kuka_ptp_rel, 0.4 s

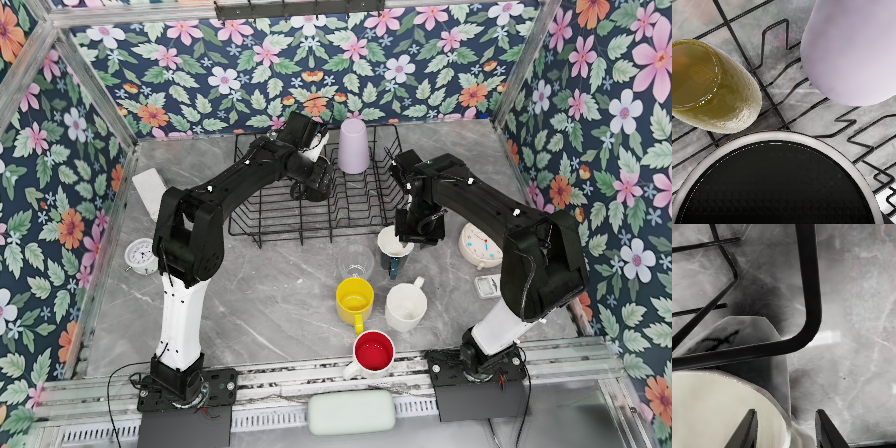R joints 21 91 69 -68 -1 32, 256 -204 112, 0 1 -100, -17 -98 0, 37. L joints -31 125 106 -38 0 -1, 475 12 119, 47 -29 -84, -53 -85 0, 82. Camera -162 -8 885, 53 -3 -85, -8 -100 -2

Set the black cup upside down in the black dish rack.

R: PTP_REL {A1 -0.24, A2 0.12, A3 -2.09, A4 0.73, A5 -0.24, A6 0.14}
R: GRIP(36.4)
L: PTP_REL {A1 -0.05, A2 0.14, A3 -0.72, A4 0.27, A5 -0.14, A6 0.10}
L: GRIP(41.2)
